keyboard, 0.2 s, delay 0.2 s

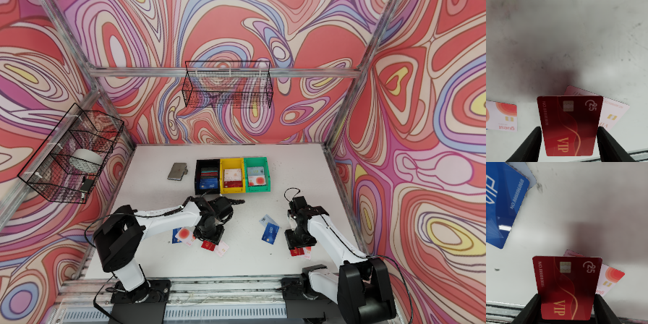R 213 856 276, -1 100 -2, 99 2 15, 53. L -128 861 303, -2 100 -1, 95 1 -31, 53. Camera 908, 0 77 63, 100 0 0

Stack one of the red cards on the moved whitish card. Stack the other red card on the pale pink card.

R> e19 x3 L> e19 x3
